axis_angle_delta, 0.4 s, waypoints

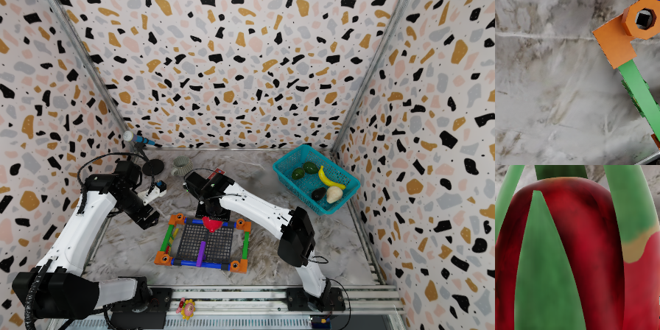R 245 62 173, 17 15 -97, -8 -98 -16, 71. L 235 298 199, 15 -3 -99, -61 -79 -7, 97. Camera -114 -55 889, 64 -1 -76, 0 -100 1

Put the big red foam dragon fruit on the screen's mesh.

right position: -5.3 8.0 -1.3; rotation: -0.08 -0.08 0.99 11.2; gripper: 6.6
left position: -0.6 6.4 1.6; rotation: 0.07 -0.28 0.96 16.1; gripper: 9.8
